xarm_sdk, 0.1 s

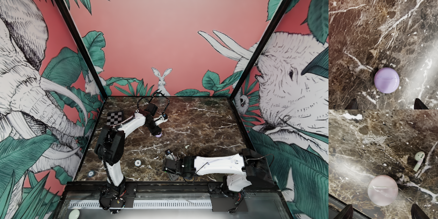R 100 -8 60, 29 19 -94, 52 -85 -1, 68. L 353 101 83, 18 -30 -93, -86 -51 -1, 68. Camera -126 53 887, 63 -1 -77, 0 -100 0
right.set_servo_cartesian([99.6, -8.4, 59.9, -179.4, -20.3, 31.4])
right.set_gripper_position(620)
left.set_servo_cartesian([353.5, 101.3, 82.7, -179.7, -20.8, -59.6])
left.set_gripper_position(620)

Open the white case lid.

right.set_servo_cartesian([103.4, -8.1, 51.3, -180.7, -21.3, 31.8])
right.set_gripper_position(621)
left.set_servo_cartesian([353.4, 101.2, 82.9, -179.7, -20.7, -59.6])
left.set_gripper_position(622)
